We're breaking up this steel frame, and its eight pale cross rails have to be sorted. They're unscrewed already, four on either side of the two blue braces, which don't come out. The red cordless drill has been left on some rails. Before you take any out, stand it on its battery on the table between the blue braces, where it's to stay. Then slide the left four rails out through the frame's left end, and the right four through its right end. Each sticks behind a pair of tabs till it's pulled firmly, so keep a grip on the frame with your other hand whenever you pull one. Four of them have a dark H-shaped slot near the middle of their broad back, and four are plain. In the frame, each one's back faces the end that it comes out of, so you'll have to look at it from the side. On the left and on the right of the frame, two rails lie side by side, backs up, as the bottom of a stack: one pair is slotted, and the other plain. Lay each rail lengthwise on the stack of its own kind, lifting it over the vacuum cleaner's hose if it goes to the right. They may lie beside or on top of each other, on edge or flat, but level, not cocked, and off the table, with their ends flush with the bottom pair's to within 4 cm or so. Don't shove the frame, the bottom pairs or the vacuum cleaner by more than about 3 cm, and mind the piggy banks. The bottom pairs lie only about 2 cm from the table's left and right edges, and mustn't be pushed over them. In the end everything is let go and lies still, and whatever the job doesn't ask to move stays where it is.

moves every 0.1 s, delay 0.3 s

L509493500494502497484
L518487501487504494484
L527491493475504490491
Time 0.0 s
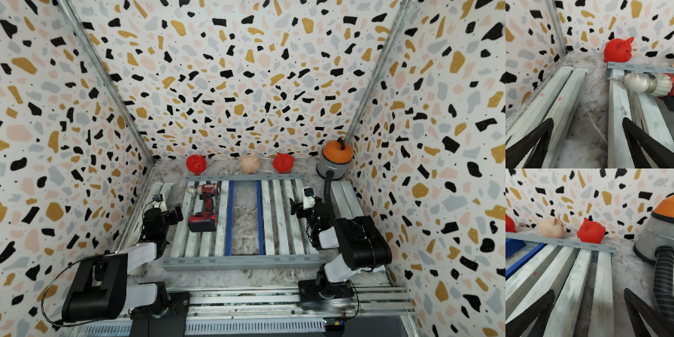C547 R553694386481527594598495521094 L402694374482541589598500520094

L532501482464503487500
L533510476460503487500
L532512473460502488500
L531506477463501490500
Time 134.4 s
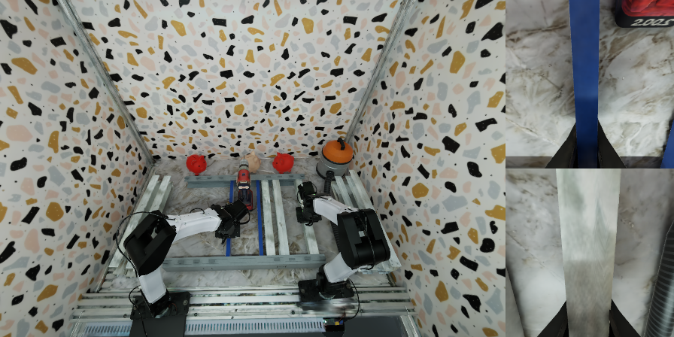C547 R561713368511596524599488503035 L473715351500597524600499502016

R521495504502496504490 L498502499
R513494504503496504490 L498502499
R504494506503496503490 L498503499
R499494507504496503490 L498503498
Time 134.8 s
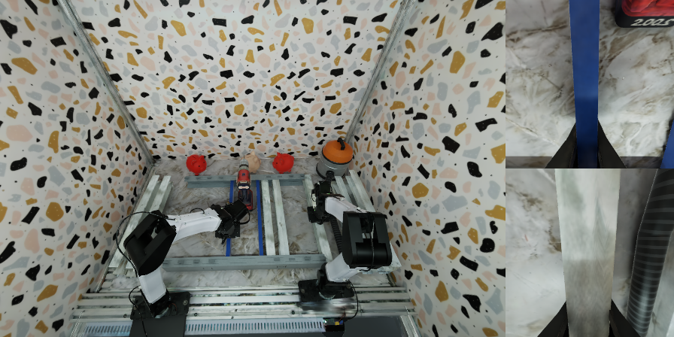C547 R574713368510597523599489501035 L473715351500597524600499502016

R497494507504497503490 L498502499
R498493508504498502490 L498502499
R499493507504499502490 L498502499
R499493507504499502490 L498502499
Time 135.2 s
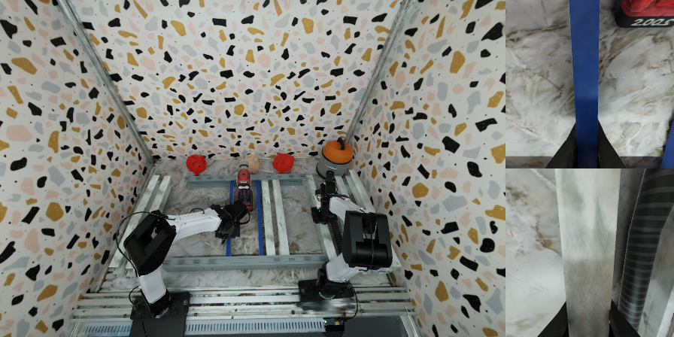C547 R576714368509597522599490504035 L473715351500597524600499502016

R500493507504499501490 L498502499
R500494507504499501490 L498502499
R500494507504500500490 L498503498
R500494507503500500490 L498502498
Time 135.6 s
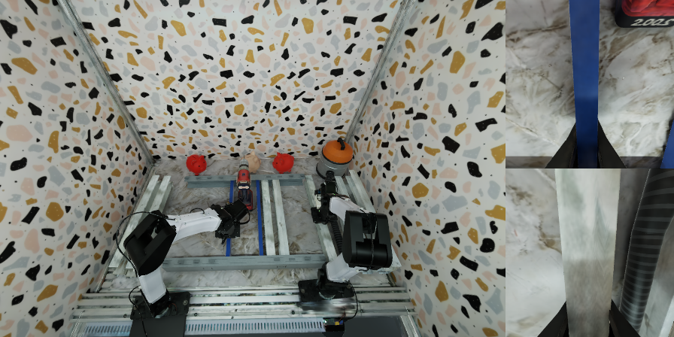C547 R576714368507597522600492505035 L473715351500597524600499502016

R501496505 L498502499
R501497504 L498502499
R501498503 L498503498
R500498503 L498502499
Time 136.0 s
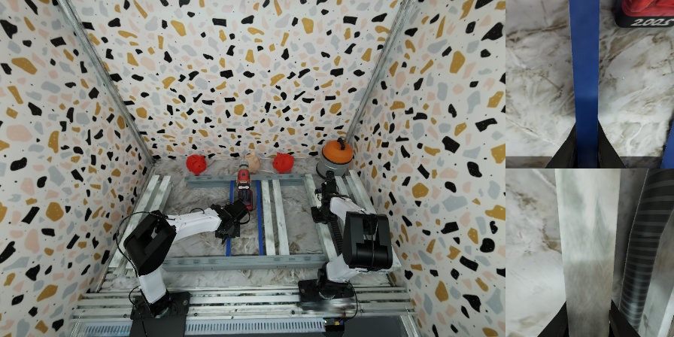C547 R576713368506597524600492505035 L473715351500597524600499502016

R500499502 L498502499
L498502499
L498503499
L498502499
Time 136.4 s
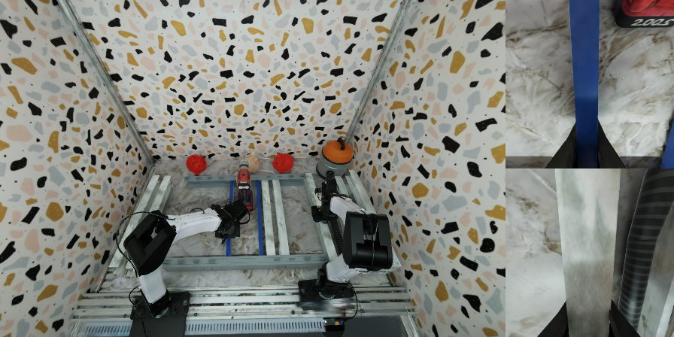C547 R576712369506597525600492505035 L473715351500597524600499502016

L498502499
R501477501 L498502499500500501540
R501454503 L498503499500500501540
R497438493496500503490 L493480493498501501540
R491435480491501506490 L494452491498502499540
R478446472488501514490 L501430499501503487535
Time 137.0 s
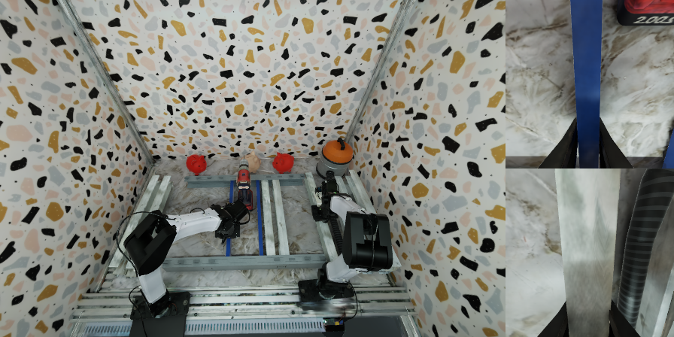C547 R576709370506597525600492505035 L471717350498598521600501503039

R466457471487501520490 L511416508504503475516
R455465473489501526490 L512422510506502467500
R448467477491501529490 L513431508505503466500
R445468478493501530490 L513440504504504466500
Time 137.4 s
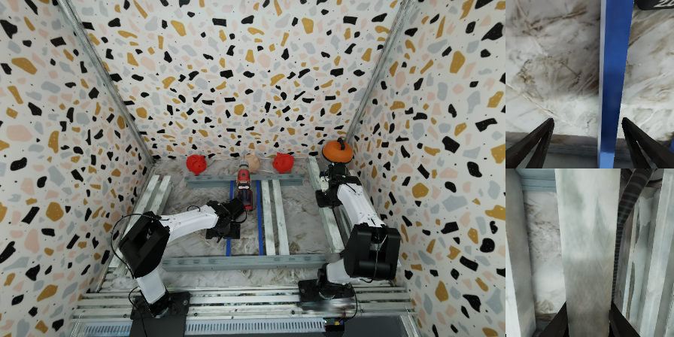C547 R574686373502596529600497505035 L467708348497599516600502502093

R443467478494500531490 L513443503504504466500
R444465479495500532490 L513441503504504465500
R445463480495501532490 L512439502505504465500
R445462482495501532490 L512437502506505464500
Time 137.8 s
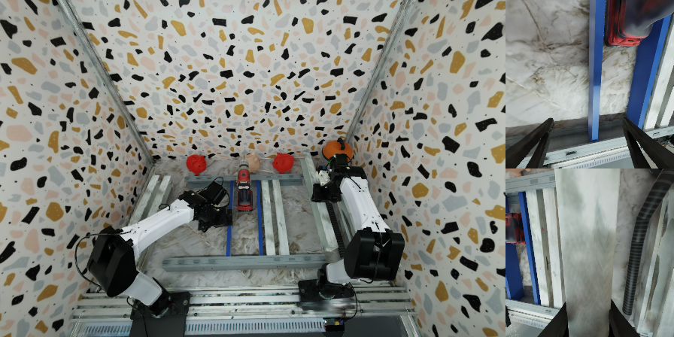C547 R562674370479594526598521504035 L466690351524595519597475505093

R445461483496501533490 L512434502507505464500
R445459484496500533490 L512431504508505464500
R445458486497500534490 L512428505510505464500
R444457491498500534490 L514425509512504464500
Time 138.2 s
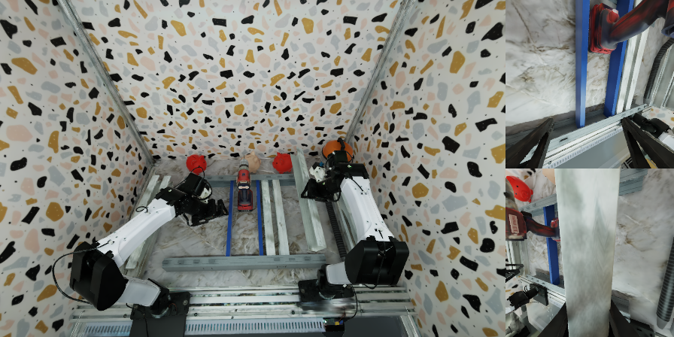C547 R548663366455586526589545503035 L464678352548585519586450509093

R443456494499501534490 L515423512514503463500
R442459496500500534490 L520423516516503463500
R441464497500500535490 L522423519517502463500
R441469498500499535490 L527427519517502463500
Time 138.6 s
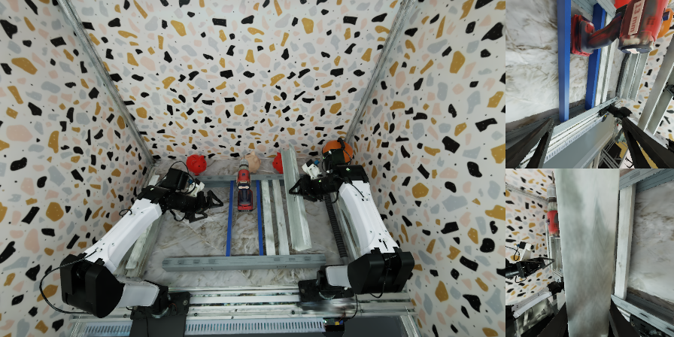C547 R534651363434570527574568502035 L462667354569569521569428512093

R441469500501499534490 L529432517517502464500
R442469501502498534490 L533438515516503465500
R444468501504498533490 L536439513517503466500
R448473500504498532490 L538443509517504468500
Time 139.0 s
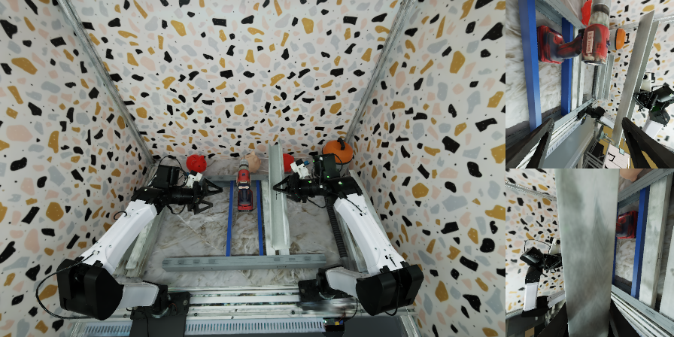C547 R517644361417549528551586502035 L466655361585546528544411511093

R452476499505499530490 L538450506516505470500
R460481500504500525490 L533458503513505475500
R466486501504500520490 L528463500512505479500
R476494504503501513490 L521467497512505484500
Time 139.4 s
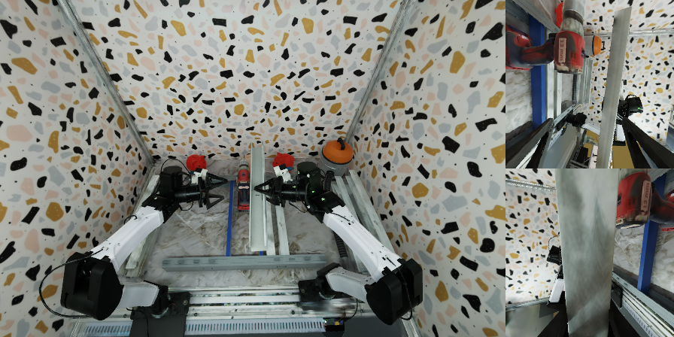C547 R499642358406526523527596500035 L475651367592522532520403510093

R483503503501501508490 L516471495511504488500
R491503504501501505490 L511473493511504491500
R495501505502501504490 L508472491511504493500
R497500505503501503490 L507471491511503494500
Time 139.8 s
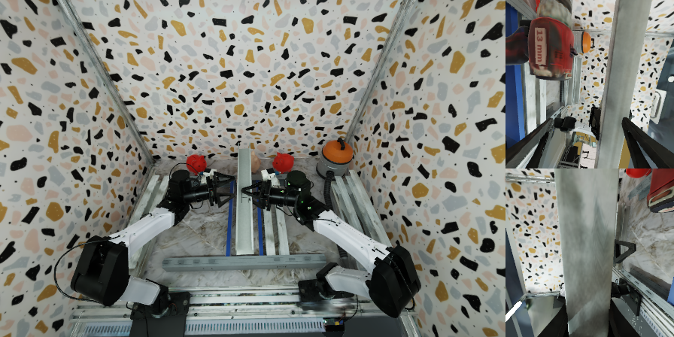C547 R489641355403512520512599500035 L482651369595509531506401511093

R497501504503501502490 L507472490511504494500
R498502503503501502490 L507473490511504495500
R498502503503501502490 L507473490511504495500
R498503503 L506475490511504495500
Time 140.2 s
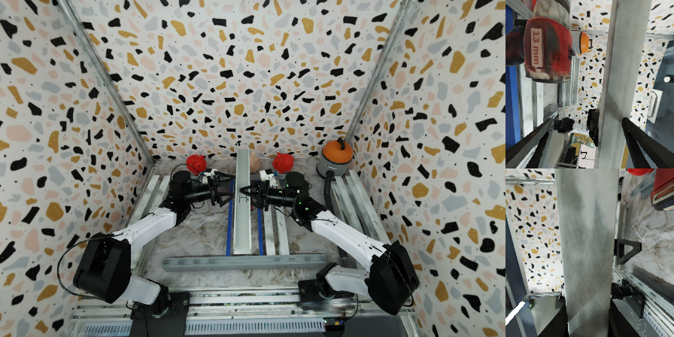C547 R488641356403510520510600499035 L482651370595507531504401511093

R498503502 L506476490510504495500
R498504502 L505478489510504496500
R499506501 L505482489509504497500
R499508501497501498490 L504485489507505498500
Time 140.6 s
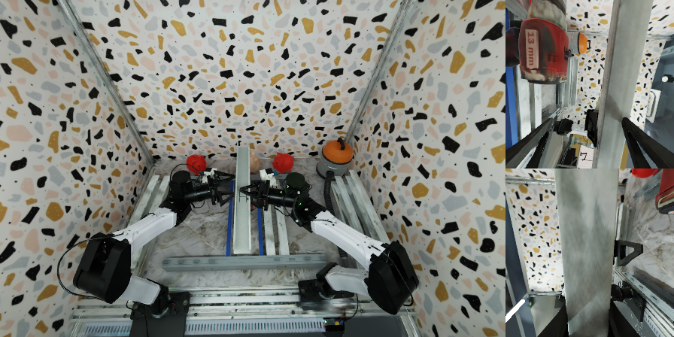C547 R488640356402507521507600502035 L483649371594505532502400509093

R499510500496500498490 L504489490506505499500
R499511500496500497490 L504492492504504499500
R499511500496500497490 L503494493504504500500
R499511499496500497490 L503494494504504500500
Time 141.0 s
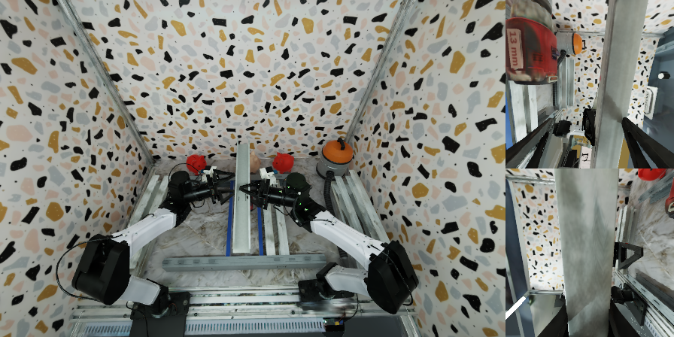C547 R488638357402504521505600505035 L483646370595502533500400505093

R499511499496500497490 L498492494504503500500
R499511499496500497490 L493489494504503500500
R499511500496500497490 L492487494503503500500
R499510499496499497490 L492487497
R501502499 L491496507
R502491499 L491504515497494501500
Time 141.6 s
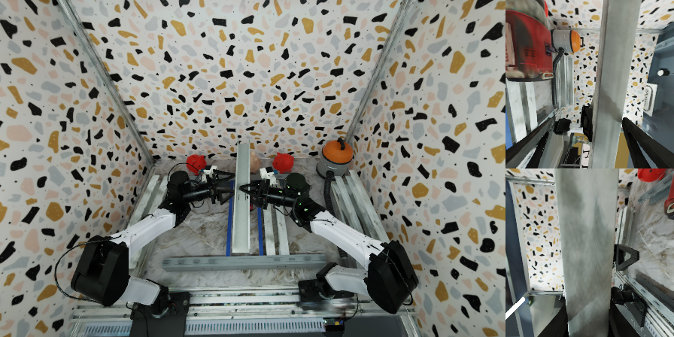C547 R487640357403505522506600504035 L483644367596500529499400502093

R502487499503500503490 L490508518496493502500
R502487499504500503490 L490508519495492502500
R502487498504500503490 L490508520495492502500
R501487498504500503490 L490508520495492502500
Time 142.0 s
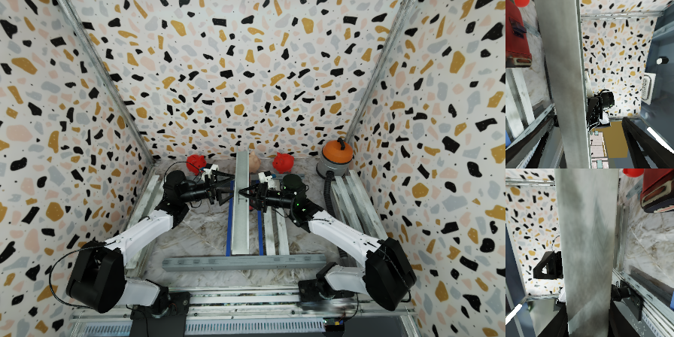C547 R487645357403511521511599498035 L484639363598497522498400497093

R501488498503500503490 L492508518495493502500
R501491500503500502490 L493510516495493502500
R500494501 L495510513495495502500
R500497500 L498508508496497501500
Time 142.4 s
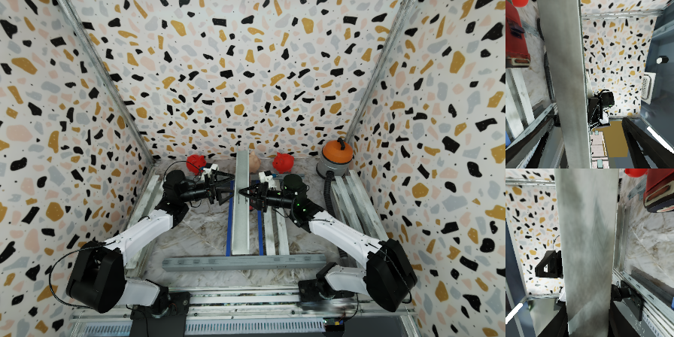C547 R487644356403510521510600499035 L483639363597497522498400497093

R499497500 L499504504
R500497501
R500498501
R500498501
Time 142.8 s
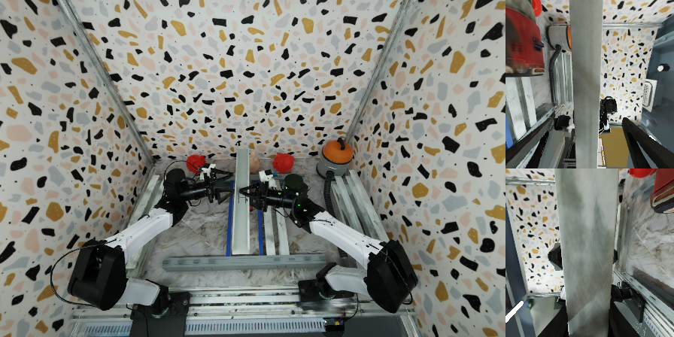C547 R487642356403508521508600501035 L482641367596500527500400502093

R499498500
hold
hold
hold
hold
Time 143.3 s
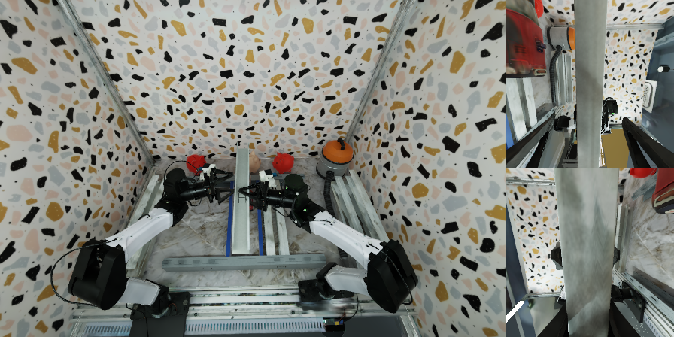C547 R487642356403508521508600501035 L482642367596500528500400502093

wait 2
L517497500502501499460
L534496500502501498460
L534496501502500498460
L525498500501500499460
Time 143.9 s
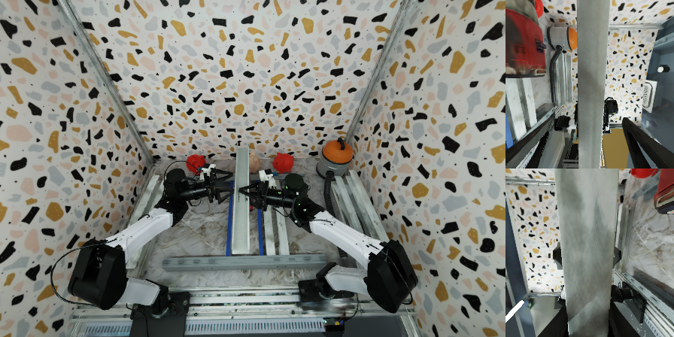C547 R487641356403508521508600501035 L482641367596500528500400502084

L509498502501498499460
L504498503501498500465
L503498504501497500465
L503498505501497500465
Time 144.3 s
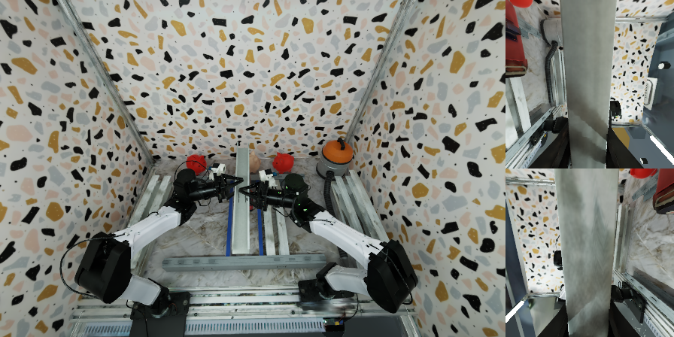C547 R487642356403508521508600501035 L490641366597499525499400501036

L503498505501497500490
L503498504501497500490
L502498504500497499490
L501498504
L501498503
L501498503
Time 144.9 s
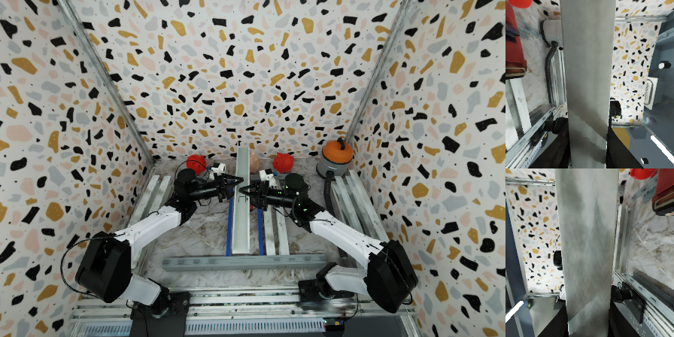C547 R488642357403508522508600502035 L491641367597499525499400500036

L501498503
L500498502
R499500498 L500498502
R499500498 L500498502
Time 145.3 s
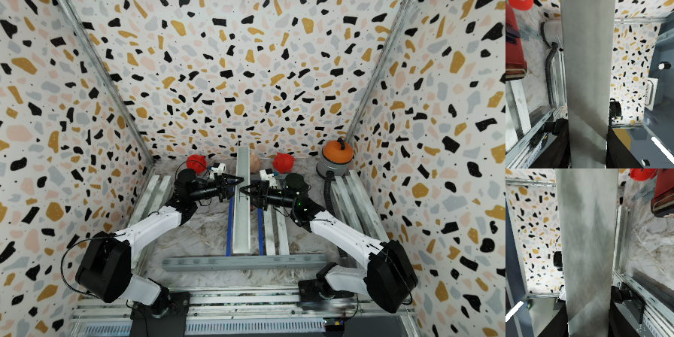C547 R488642357403508522508600502035 L491641367596499526499400500036

R499500498499499500535 L500498502
R499500499499499500535 L500498501
R498501497499498500529 L500498500
R499510496496498498500 L500495493502504500490
R510522494493497494500 L491500489502507502490
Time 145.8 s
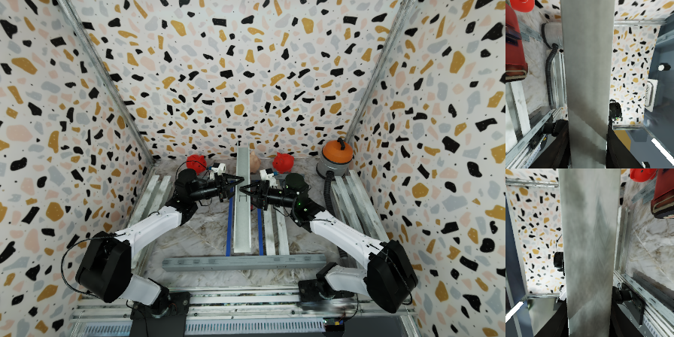C547 R488640357403507523507600503053 L491642368596500529499400501035

R520530491491496491500 L482507487501507504490
R535536488490496483500 L472515485499508512490
R546542487489497476500 L463523485497507520490
R550540486491498472500 L459521483497507524490
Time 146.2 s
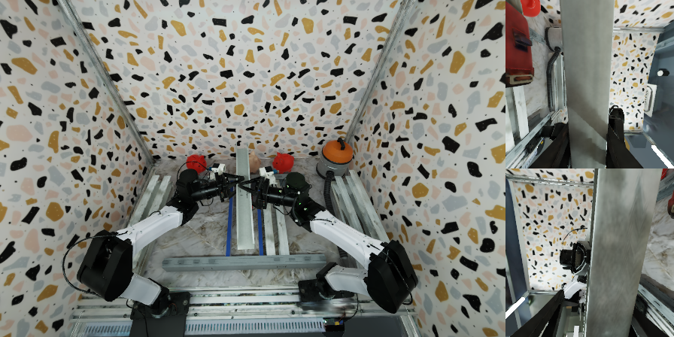C547 R488638356402505521506600505068 L491643369595500531499400503035

R549535484492498470500 L461515479499509525490
R547540485491498469500 L460510475500510524490
R546547485490498468500 L458510472499511524490
R542555488489499467500 L454513471498512524490
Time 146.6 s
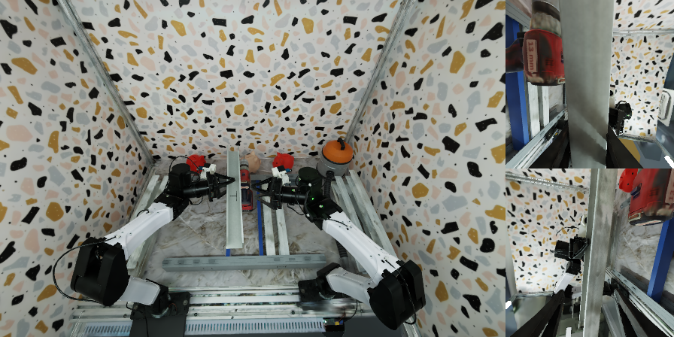C547 R501640356405520523522597507068 L480647371593518532516402507035

R538560492489500466500 L450515472498512524490
R534564494488502466500 L444523477496511524490
R534564496489503466500 L439529479494510524490
R533562496490503466500 L435531482494509524490
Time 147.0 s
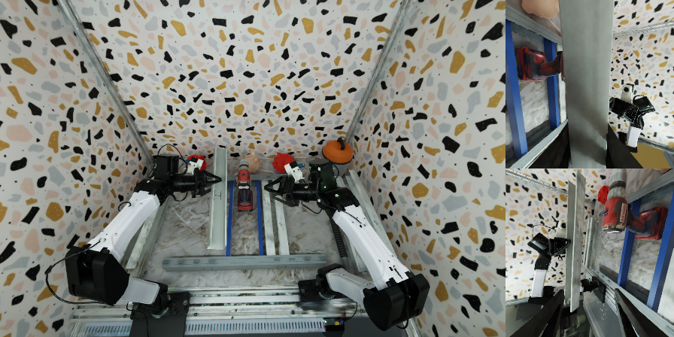C547 R513642357413542527546588511068 L466646371586540532541409502035

R533560497491503466500 L435528483494509523490
R533559496491503467500 L436525484495509522490
R533558495491504467500 L437523485495509521490
R532557496491504467500 L437523487495508521490
